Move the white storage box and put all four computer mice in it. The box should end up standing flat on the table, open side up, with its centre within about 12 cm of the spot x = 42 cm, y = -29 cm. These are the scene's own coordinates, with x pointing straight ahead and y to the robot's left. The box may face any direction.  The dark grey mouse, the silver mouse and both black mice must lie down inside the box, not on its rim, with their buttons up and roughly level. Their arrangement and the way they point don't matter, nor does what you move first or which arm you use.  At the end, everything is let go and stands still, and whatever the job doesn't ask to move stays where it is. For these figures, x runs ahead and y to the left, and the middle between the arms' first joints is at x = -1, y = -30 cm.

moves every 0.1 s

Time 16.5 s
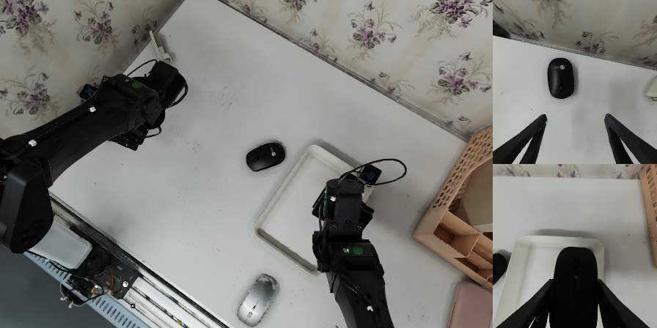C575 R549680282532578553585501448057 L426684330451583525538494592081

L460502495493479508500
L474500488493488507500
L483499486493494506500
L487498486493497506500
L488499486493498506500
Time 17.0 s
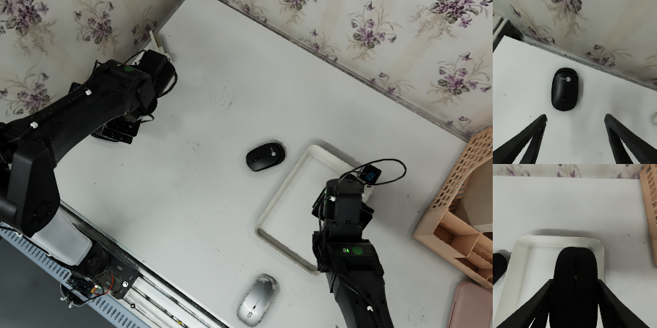C575 R549680282532578553585501448057 L420684331447583518526496597081

L488499487494498506500
L488500487494499506500
L490500488494499505500
L492500490495499504500
L494501493496499502500
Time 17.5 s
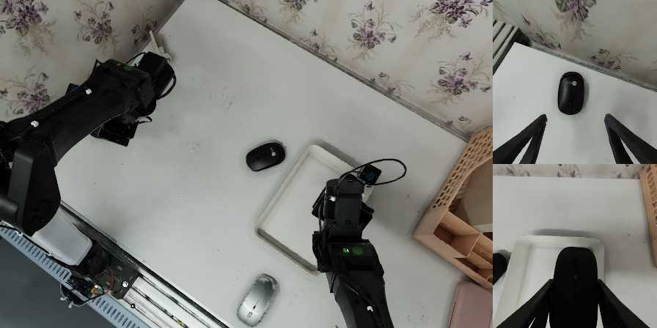C575 R549680282532578553585501448057 L418684329443581514524501597081

L497501496
L499500498
hold
hold
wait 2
R504508506 L496511500500505500505
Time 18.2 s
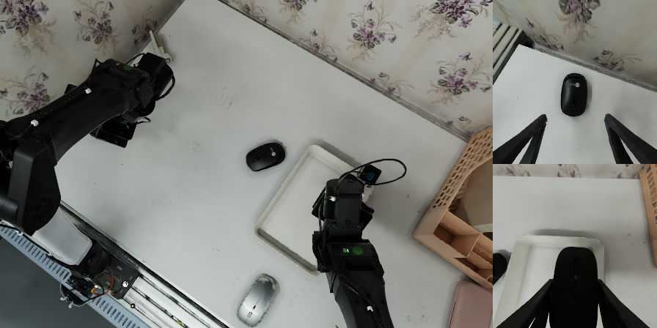C575 R549680282532578553585501448057 L417684328443581512524503597082

R507516512 L491522499500509500505
R506527512 L486531501501509500500
R504534510 L486529511504507498500
R503530506 L490521520508505497500
R503527504 L492517522508504498500
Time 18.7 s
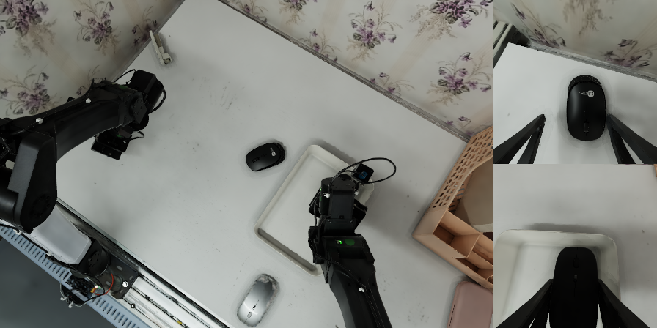C575 R549690284532579552585500448057 L411696325443581512529507595085

R503521503 L495514518506504499500
R503517503 L496512514505503499500
R503511502 L499508510504502499500
R503508501 L500504508503502500500
R503507499 L501502508
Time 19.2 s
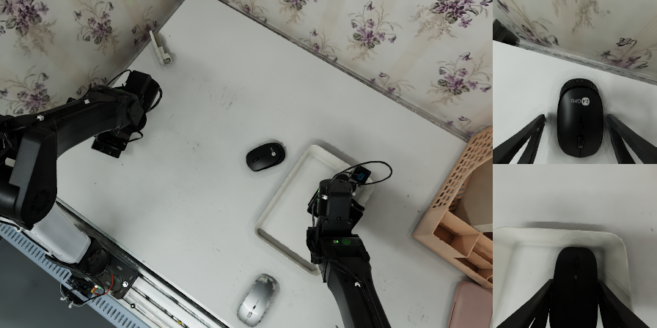C575 R549693285532578554585501448057 L409699328444581515531503595085

R503508498 L500502506
R503509498 L500501506
R503507498 L501501506
R502505499 L500501504
R501502500 L500501503
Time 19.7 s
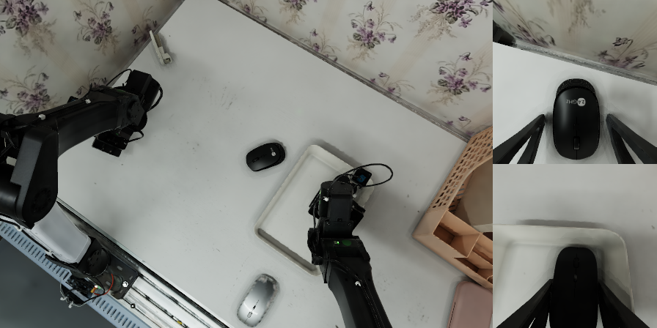C575 R550695284532578553585501447057 L410700329444581517532502595085

hold
hold
hold
hold
R500500500500500501514 L500500499500500500464
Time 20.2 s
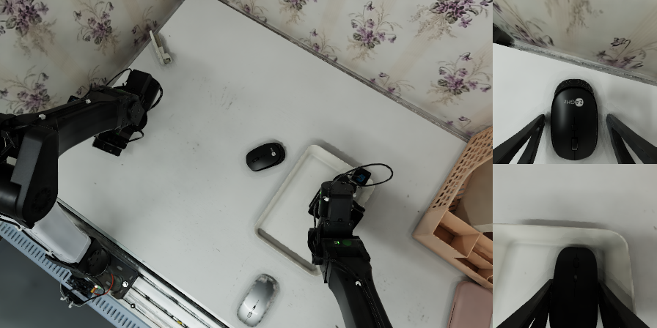C575 R550695284532578554586501448058 L410700329444581517532502595077

R500500500500500500507 L500500499500500500464
L500499499500500500480
L500499499500500500492
R500486497 L500484499500500500492
R499472495 L500469499500500499492
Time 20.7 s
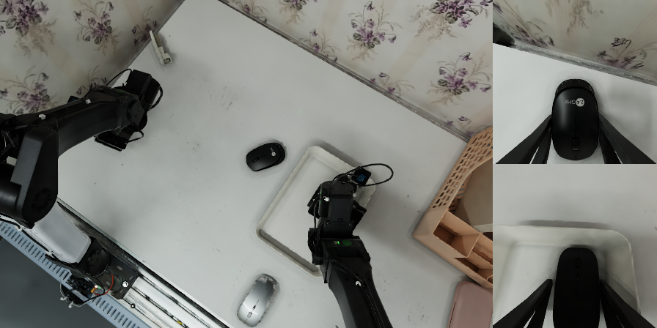C575 R550695284531579553586501448064 L409699329443581517532503595057

R496446492 L505443498500502499490
R493418491 L512419500502504499490
R478419474502500501500 L539429494502515499490
R464437455501500502500 L562453482500526500490
R451475433496501502500 L579482470496534501490
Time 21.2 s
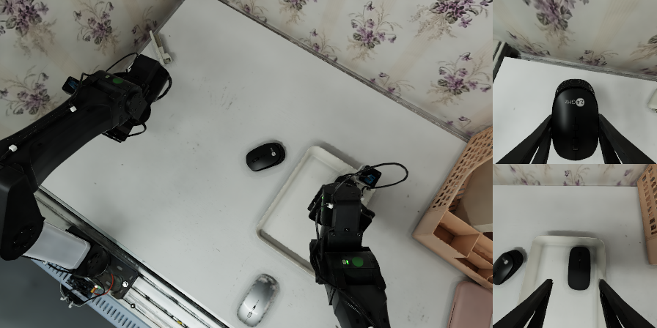C575 R543672277529577556587503450064 L423679328448580529548499588057

R448504423491502503500 L581496469496536502490
R452514422491504502500 L579498473498535501490
R456510425493505502500 L580496476499535499490
R457503427496506502500 L583495479501535498490
R457500429498507503500 L586497481501536497490
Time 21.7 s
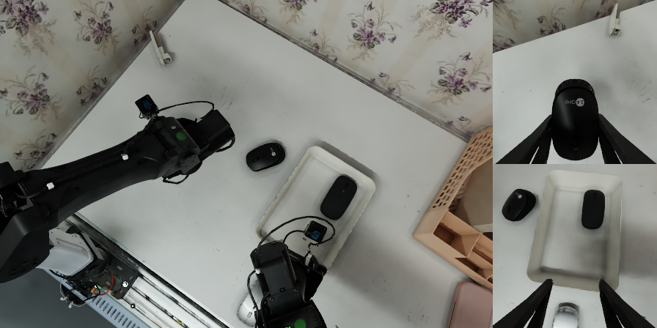C575 R518678250523585548589501455064 L455680314465580548584505553057

R460502428497508503500 L590498482501536497490
R462505428497509502500 L594498484500537496490
R469505434497509501500 L595497483500537496490
R476504440497510500500 L597496482500538495490
R488500455498510500500 L597496480500539495490
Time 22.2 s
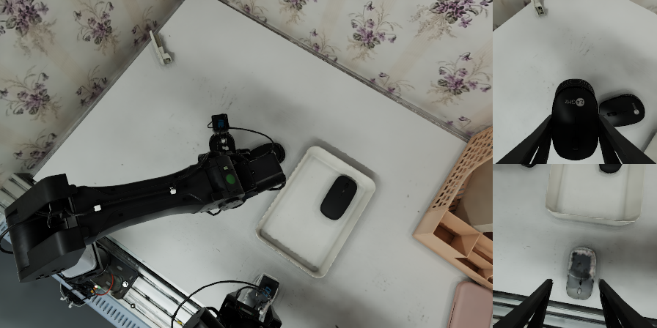C575 R497681226519588543590503456064 L488682303490580559599507508057

R497498467499510499500 L599496478499540495490
R505496481501509498500 L600496477499540495490
R508495489501506497500 L602495477499541495490
R509495494501505497500 L595494477499538495490
R509495496501503496500 L587492478499536495490
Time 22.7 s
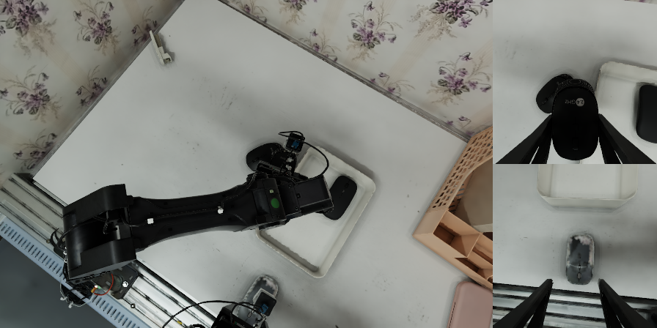C575 R495682221520589541586504449064 L520685294516582556592508462057

R508494496502502496500 L568491481499528495490
R508494497502502496500 L554490484499523495490
R506495497501501497500 L537489488499515494490
R505495499 L527489491499510494490
R502496500 L521488492499506493490
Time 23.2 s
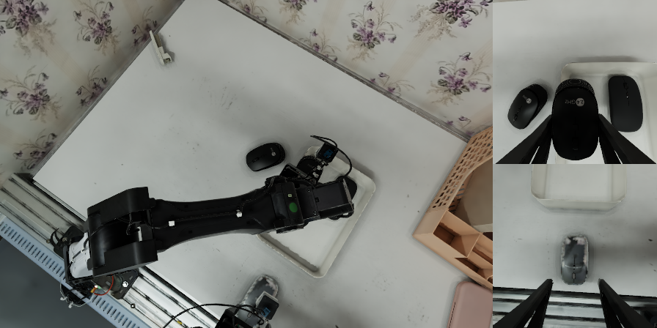C575 R497682220524588541585501448064 L530686290525582551583509444057

R500496501 L520488493499504493490
R499496501 L520488494499504492490
R498497501 L520488494499504492490
R498498501 L517489494499503493490
R498499501 L512492496499502495490
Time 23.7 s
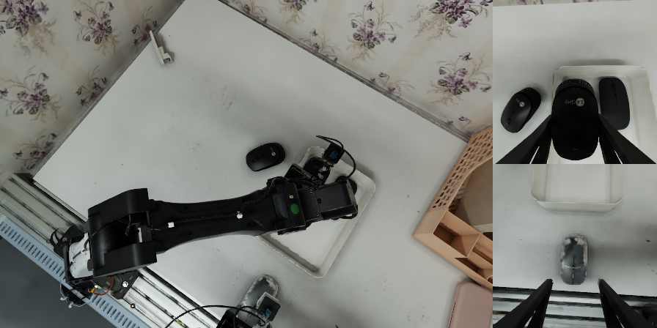C575 R497681220524588542585502448064 L534684289531581549581505442057

R498500501 L506495498500501497490
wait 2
L498501500
L498501500
L498501500
L498501500
L498501500
L498501500
L498501500
L498501500
L498501500
L498501500
L498501500
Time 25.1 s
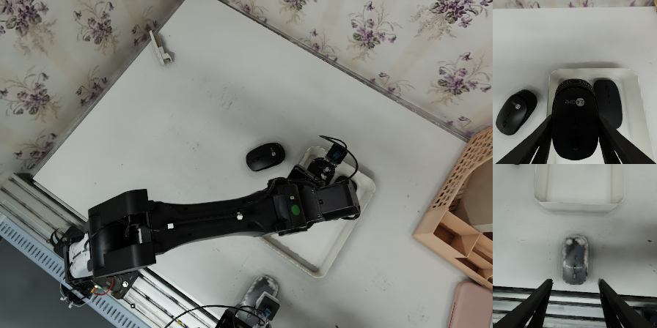C575 R497680220523588542585502448064 L536683288533581549581503441057

L498501500
hold
hold
hold
hold
R502511504500501500522 L504507504
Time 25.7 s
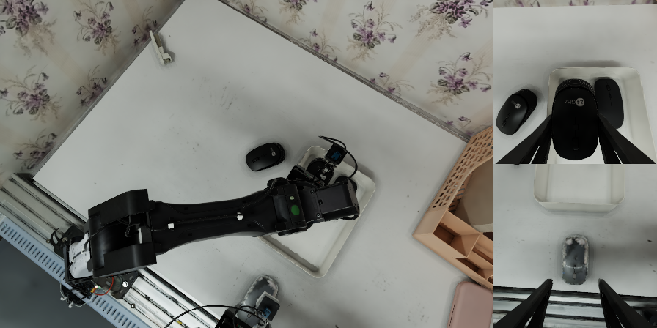C575 R497680220523588542585502448069 L535684288532581549581503441057

R505521509500501500522 L509516507
R507531512500501499512 L509527507
R511538513499502498500 L508536505
R509534512 L506533503
R507529512 L504528503
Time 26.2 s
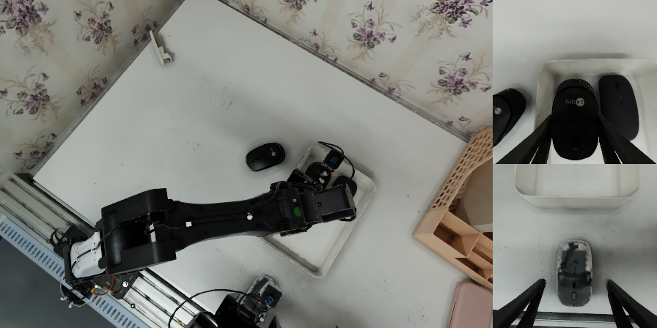C575 R499691224525588541584501446085 L536693288531582548581505441057

R505521509 L505519504
R504517506 L505514504
R504512502 L505510504
R504509499 L503508503
R506508497 L502507503
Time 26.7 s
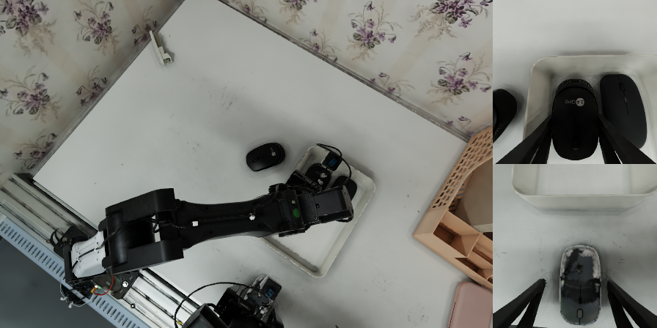C575 R499694227524587543584504446085 L537696288533581549581503441057

R506508496497501498500 L501507503
R507508496497501498500 L501507503
R507508495497501498500 L501507503
R506506496 L501506502
R504504496 L500504501
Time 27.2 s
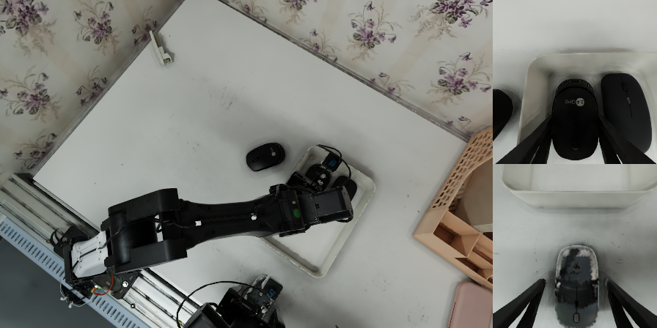C575 R500695226525587542584502446085 L537698289532581549580503441057

R502503498
R501502499
R501501499
hold
hold
hold
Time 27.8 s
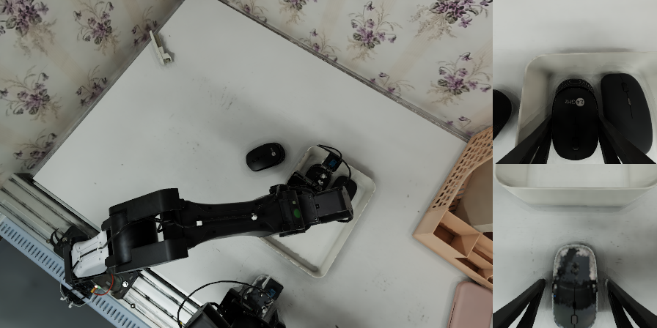C575 R500696226525588541584501445085 L538698289533581549580503441057

R500499500500500500463 L500500501500500500514
R500499500500500500463 L500499501500500500507
R500499500500500500480
R500499501501500500492
R499486501501500501492 L498486499
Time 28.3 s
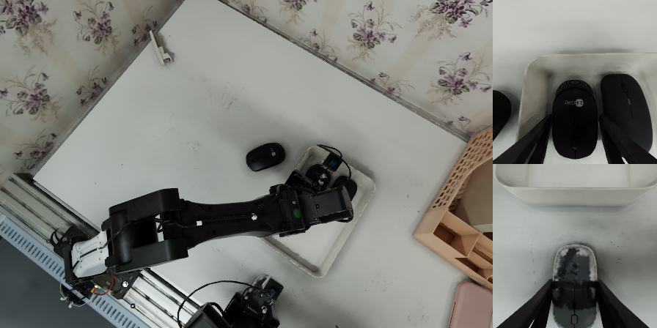C575 R500696226525588541584501445057 L538698289533581549580503441065

R499473501501500501492 L497473497
R502450503 L494448495
R502428508 L494421494499501499500
R520438524 L474424505498511498500
R540460535500500498490 L452441515497520499500
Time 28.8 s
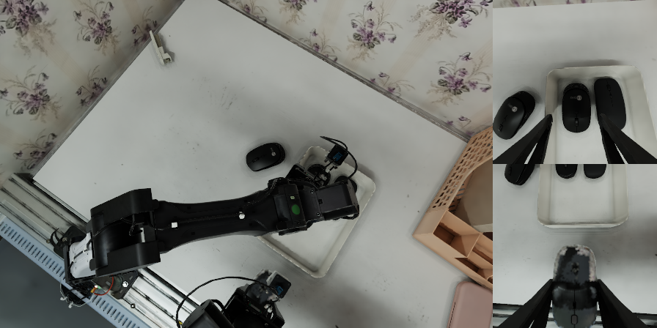C575 R501679230522587544583507444057 L536685288533581548579504439065

R556489542497500495490 L430479524495528504500
R554501546497497496490 L430505529494533506500
R540503547499494498490 L447514521494535505500
R529501548502492500490 L462510511495536502500
R515496542505492501490 L481498503497531497500
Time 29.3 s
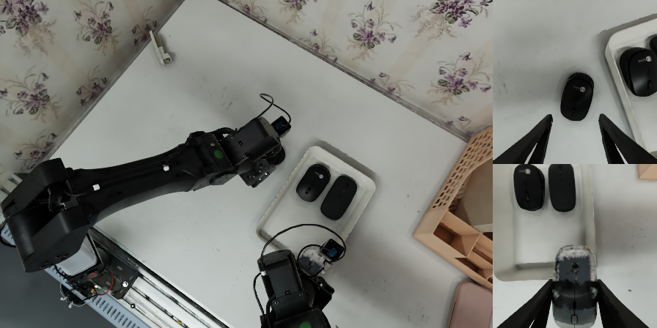C575 R527682244530589534579497439056 L502687304533589531557507418065

R507492537506493502490 L491490499498526495500
R499490528506494502490 L502486495499518494500
R496490521506495502490 L506486494499512494500
R495490516506496501490 L507487493499508494500
R495490514505498501490 L507487494499505494500
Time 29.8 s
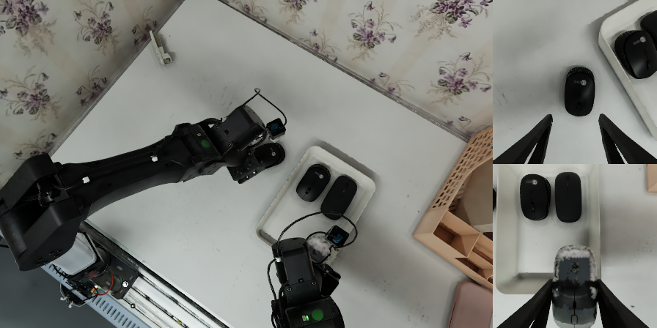C575 R529682248527589536582498442056 L500687304538589524543506410065

R496491513505499501490 L506487495499504494500
R496491512505499501490 L505487495499503495500
R496492511505499501490 L504488496499502495500
R497494508503499501490 L502492498500501497500
R498496505 L501498499
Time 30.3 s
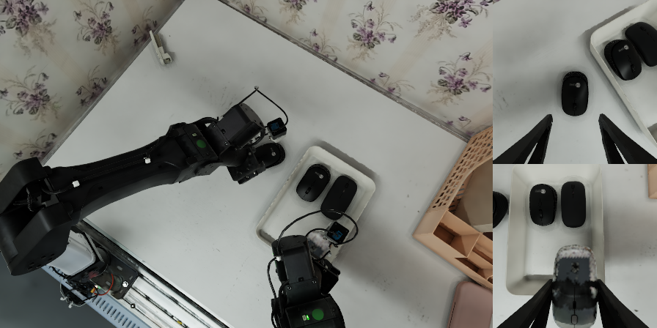C575 R529680251526588540582501443056 L501684303543587522540504409065

R498498502
R499500500 L499502500
hold
hold
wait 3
R506503507 L505511503500500500522
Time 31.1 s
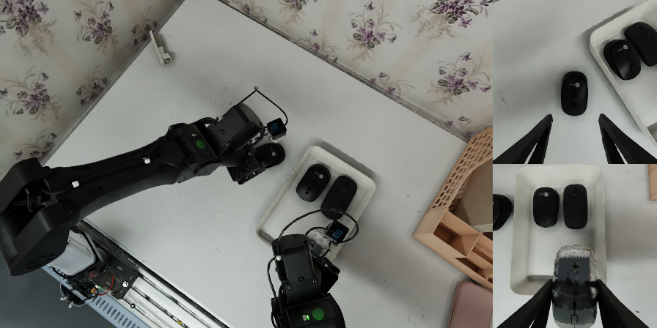C575 R528680252526588540582502443056 L501684303543587522540503409069

R513505515 L511522506500501500522
R517513522 L516533508499502501512
R518518525 L518542508499503502500
R510524518 L518537507499503501500
R504526512503498500490 L520525508501503499500
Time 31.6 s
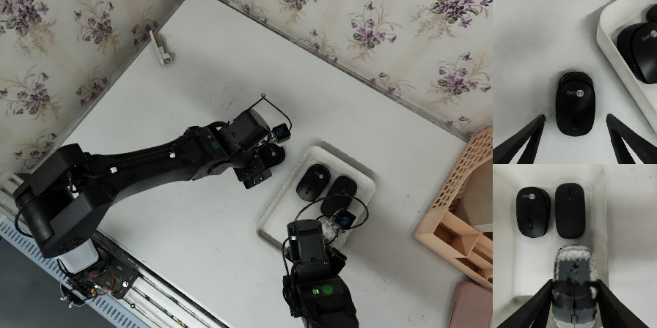C575 R534687258527589538582500442056 L504696305541589520539503408085

R500524507503498500490 L519514507501503497500
R500525501 L518508506502503497500
R500519500 L514505504501502498500
R500514500 L511504502
R500508500 L509503501
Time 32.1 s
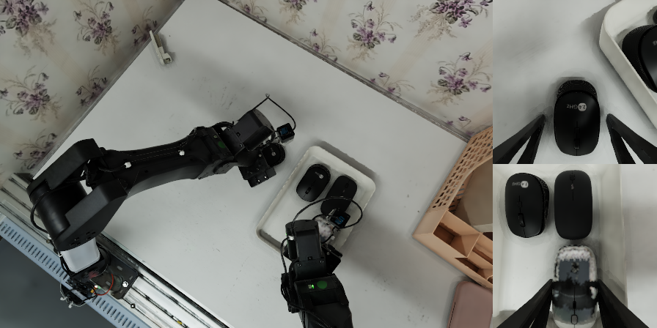C575 R534693259526588540582501443056 L507699306543588521538504408085

R501506499 L508503500
R501506497 L508504500
R501507495 L508504500
R501507495 L506504499
R501507494 L503503499
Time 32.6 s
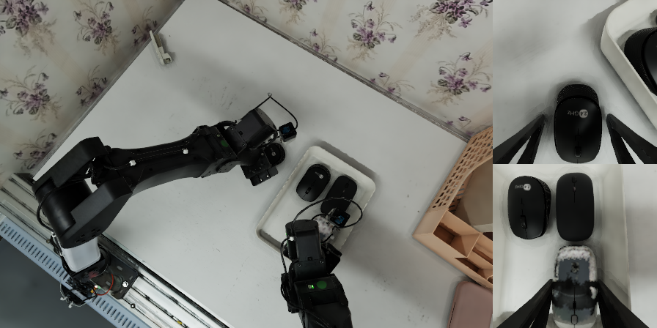C575 R534694259526587541582502443056 L508700307543588521538504408085

R501505495 L501501499
R501503497 L502500499
hold
hold
hold
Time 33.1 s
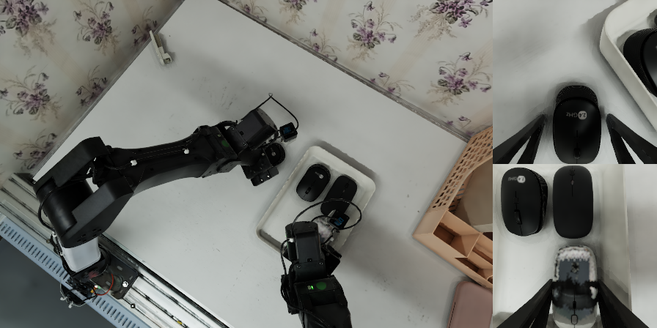C575 R534695258526588540583501444056 L509700307543588521538503407085

hold
hold
hold
R500500500500500500514 L499500500500500500464
R500500500500500500507 L499499500500500500464
L499499500500500500480
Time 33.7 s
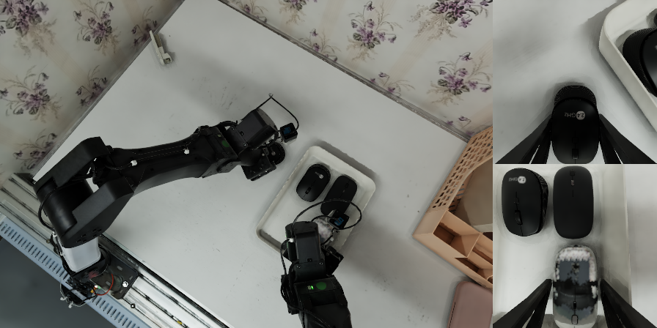C575 R534695259526588540583501444065 L509700307543588521537503407058

L499499500500500500492
R499484498 L499487500500500500492
R498469496 L499475500500500500492
R500442491 L500451499
R501416490 L501428498
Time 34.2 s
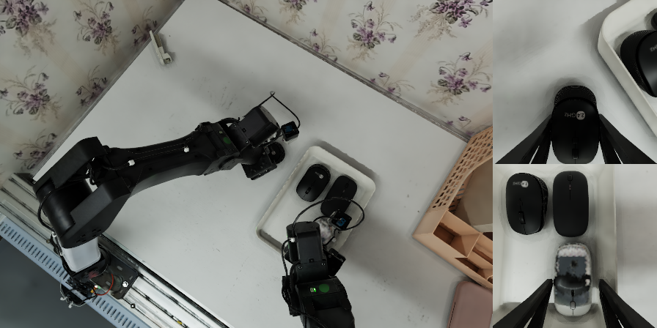C575 R534688257526588539583500444064 L509696307541589519537503407058

R522426473 L505428477501491497490
R545451453 L507440453501483497490
R564485435495500499500 L506472431499476500490
R567502432493498499500 L503498425497470502490
R554504443495495499500 L497512433497464503490
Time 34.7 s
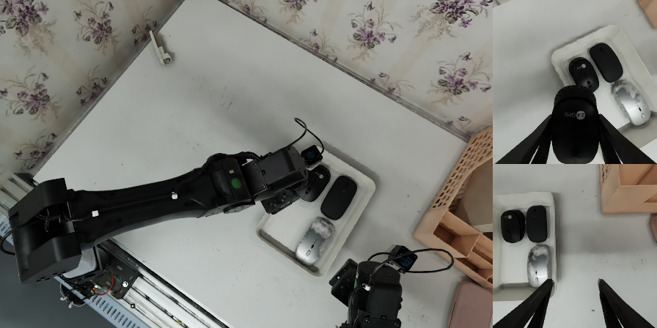C575 R556672238529587540578502438063 L518679282542587524548501412058

R545500454497493500500 L495512442499460502490
R529497470499491500500 L496507455501461501490
R518497479499491500500 L497507464502464501490
R504498490500491500500 L496504480503470500490
R497498496500493501500 L493501492504475500490
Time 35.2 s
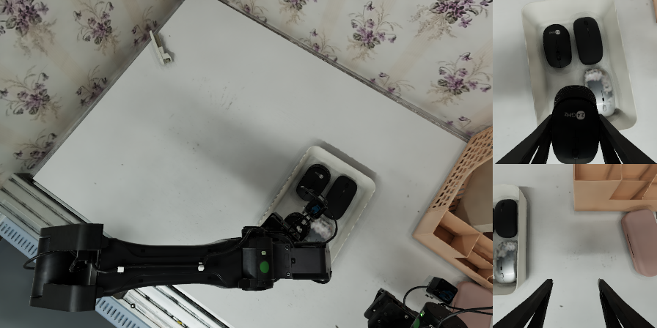C575 R568673227528588539581500441063 L521684258531589533572500431058

R495497499501495501500 L490498504504481500490
R496496500501497501500 L491496509505486501490
R497496499 L491496511505491501490
R497496499 L492496511505493501490
R498496499 L493497510504495502490
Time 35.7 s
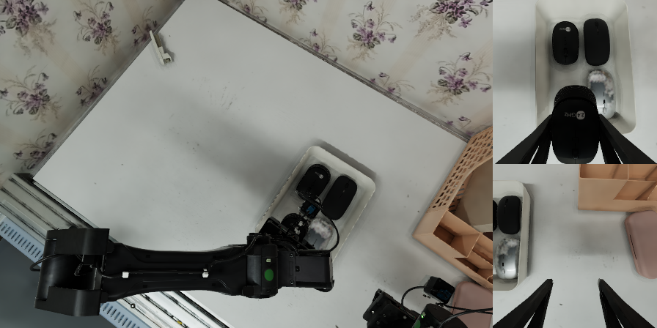C575 R567673227526588539582501443063 L520684259528589536579500439058

R499496499 L493497509504495502490
R499498499 L494497507504497502490
L496498505503498501490
L498499503
hold
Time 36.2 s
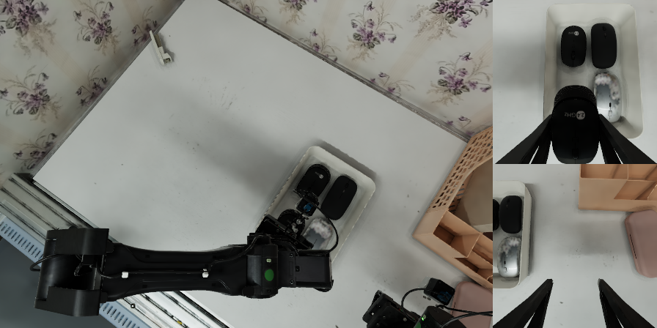C575 R567672226526588540583501444063 L518683261525588541581503442058

hold
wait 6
L506504511
L511507522
L513521523
L511532520
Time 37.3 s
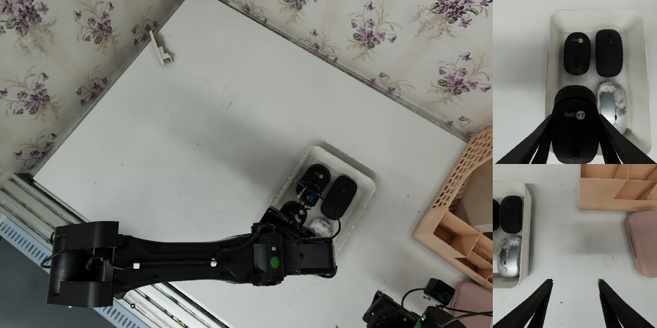C575 R567672226526588540583501444063 L521686267524587543583504444058

L507537508
L504537499498503499490
L502530497498503499490
L503522497498502499490
L503514498498502498490
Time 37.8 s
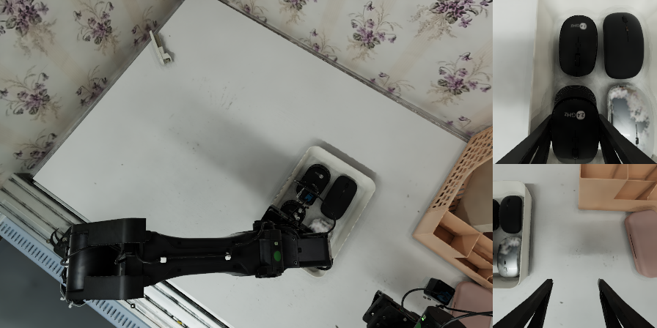C575 R567672226526588540583501444063 L522696268525587543582504443058

L502510498498502499490
L500508498
L498508497
L498508497
L498508498
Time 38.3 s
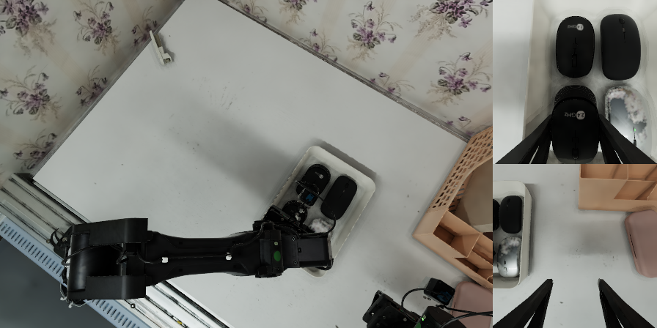C575 R567672226526588540583501444063 L523696268526587542582503443058

L498507498
L498506499
L498504500
L499502501
hold
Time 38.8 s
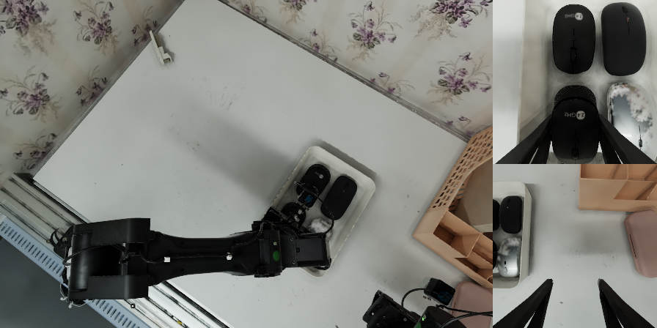C575 R567672226526588540583501444063 L522698267526588540581503442058

hold
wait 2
L500499500500500500514
L500499500500500500507
hold
hold
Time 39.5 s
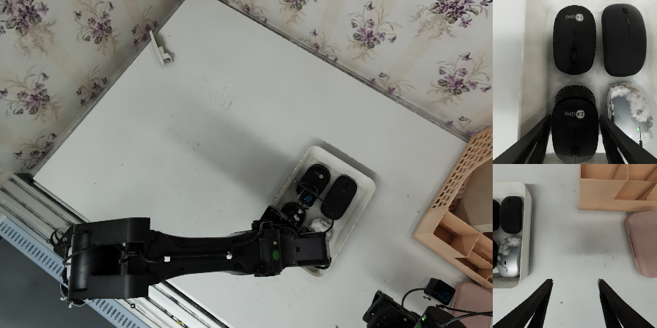C575 R567672226526588540583501444063 L522698267526588540581503442065

L498488498
L497478497
L494458492
L494438487
L493430482501500496500
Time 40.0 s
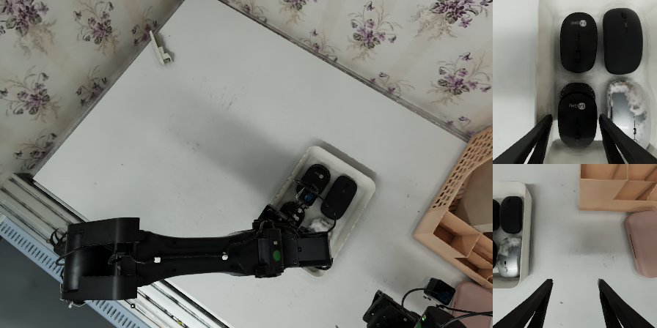C575 R567672226526588540583501444063 L520691266524588540581505442065

L489434477501499496500
L485454478
L484470483
L487481492
L492483497
